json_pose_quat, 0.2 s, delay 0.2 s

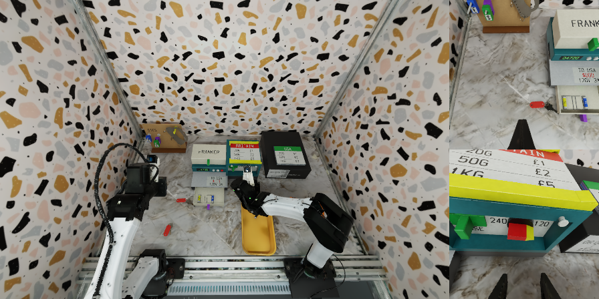R 360 -77 106, 87 -14 -48, -6 -98 16, 34. L 269 303 249, 70 0 -71, -1 -100 0, 0. Camera -100 59 905, 63 -2 -78, -1 -100 2
{"right": {"position": [0.360, -0.077, 0.106], "rotation": [0.087, 0.859, 0.013, 0.504], "gripper": 0.034}, "left": {"position": [0.269, 0.303, 0.249], "rotation": [0.002, 0.925, -0.002, 0.379], "gripper": 0.000}}

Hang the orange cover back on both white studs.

{"right": {"position": [0.338, -0.137, 0.088], "rotation": [0.139, 0.919, 0.035, 0.367]}}
